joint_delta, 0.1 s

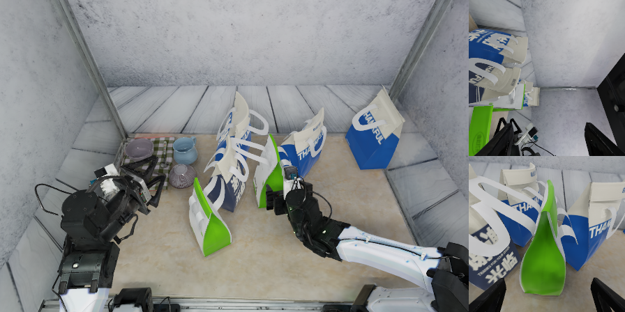R joints 48 73 37 13 35 10, 323 -101 205, 94 16 -31, 18 -98 5, 91. L joints 2 33 46 -15 31 -90, 240 234 383, 88 -47 0, 0 0 100, 71. Camera -142 41 870, 66 1 -75, 1 -100 -1

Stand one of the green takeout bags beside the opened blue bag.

R518523535517546521501 L500500500500500500499
